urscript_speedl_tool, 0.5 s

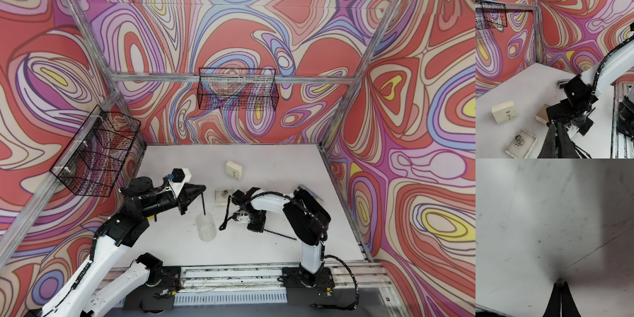R 123 897 341, 26 96 -7, 29 -1 96, 4. L -109 561 343, 86 16 48, 49 -4 -87, 5. Camera 911, 2 76 65, 100 -2 0

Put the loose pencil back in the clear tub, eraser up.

speedl(in_tool([0.000, 0.002, 0.000, 0.00, -0.01, 0.00]), a=5) # right
rq_move(252) # right
speedl(in_tool([-0.169, -0.007, 0.033, 0.01, -0.10, -0.05]), a=5) # left
rq_move(251) # left
